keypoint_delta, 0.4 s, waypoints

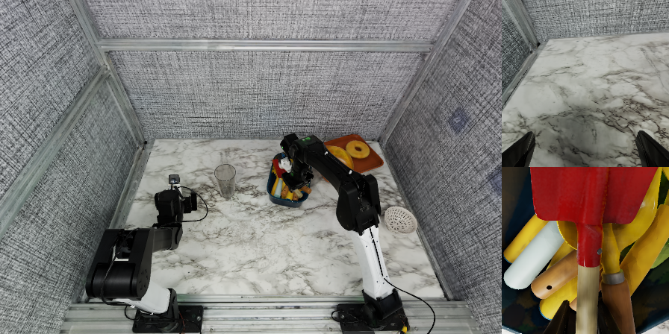R 174 813 554, 0 100 3, 89 -1 46, 25. L -264 788 516, -15 42 90, 99 11 12, 91. Camera 883, 1 78 63, 100 -1 0

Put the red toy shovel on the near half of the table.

R500507499500500502492501498
